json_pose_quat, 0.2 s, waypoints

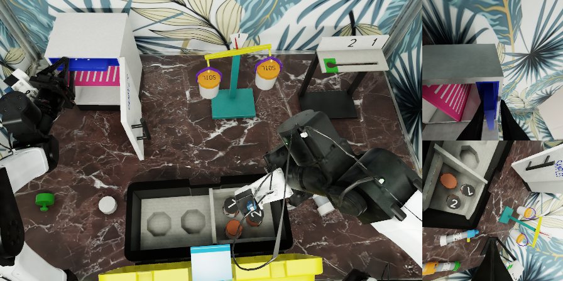R 232 -119 260, 43 32 -84, 71 45 53, 0. L 514 339 229, 98 -21 4, -4 0 100, 25. Camera -3 -2 843, 45 0 -89, -1 -100 0
{"right": {"position": [0.232, -0.119, 0.260], "rotation": [0.117, 0.458, 0.844, 0.253], "gripper": 0.000}, "left": {"position": [0.514, 0.339, 0.229], "rotation": [0.559, 0.543, 0.432, 0.455], "gripper": 0.025}}

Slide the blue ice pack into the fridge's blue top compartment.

{"left": {"position": [0.505, 0.340, 0.225], "rotation": [0.555, 0.546, 0.438, 0.450], "gripper": 0.026}}
